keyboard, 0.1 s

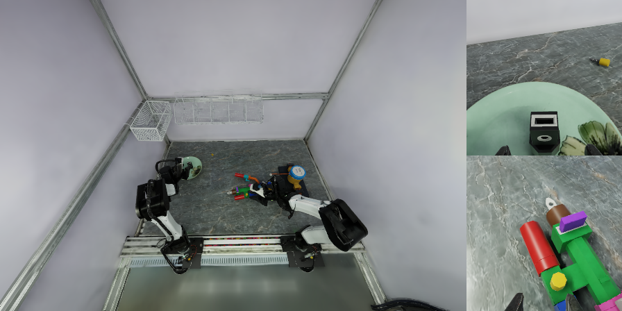R 100 816 348, -83 51 22, 24 -2 97, 29. L -327 803 548, 22 34 91, 97 2 -24, 48. Camera 889, -1 78 62, 100 1 0

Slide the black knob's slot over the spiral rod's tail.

L> f4 w5
